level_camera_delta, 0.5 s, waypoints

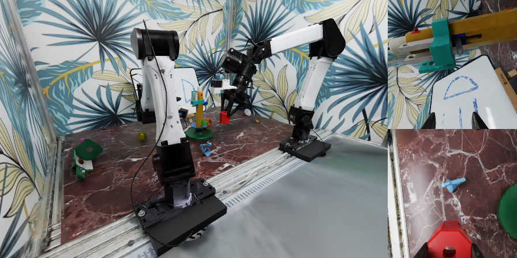R 126 184 647, -42 89 -20, -43 0 90, 38. L -71 174 772, 62 0 78, -13 99 10, 33. Camera 349, 0 36 93, 100 0 0

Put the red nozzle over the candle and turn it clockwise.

R457428544500515496462 L502491503505501504499
